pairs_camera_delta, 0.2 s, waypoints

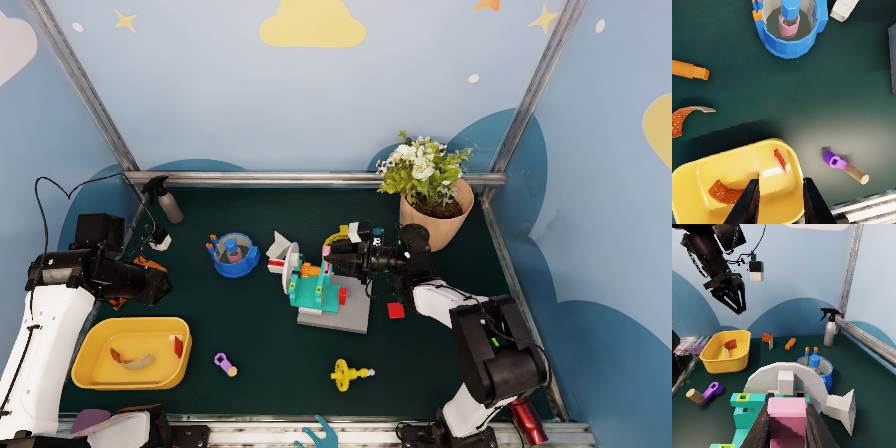R -12 66 800, -99 -12 11, 16 -78 61, 25. L -372 132 754, 11 26 96, 97 20 -16, 32. Camera 898, 0 -63 -77

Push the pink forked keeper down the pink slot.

R: position x=+1 y=+11 z=+16 rotation rx=-1.2 ry=+0.3 rz=+0.0 grip=-25 | L: grip=+1
